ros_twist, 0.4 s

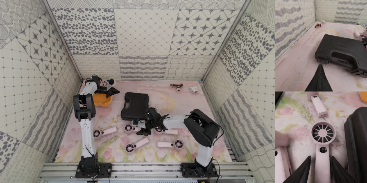R 242 48 22, 1 70 -71, 100 -1 0, 49. L 515 206 107, 16 -92 -37, -98 -18 3, 0. Camera -120 62 886, 64 -1 -77, -1 -100 1

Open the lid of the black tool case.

right_twist: {linear: {x: 0.002, y: -0.001, z: -0.001}, angular: {x: -0.01, y: -0.01, z: -0.01}}
right_gripper: {position: 0.050}
left_twist: {linear: {x: 0.006, y: -0.002, z: -0.003}, angular: {x: -0.02, y: 0.01, z: -0.01}}
left_gripper: {position: 0.000}
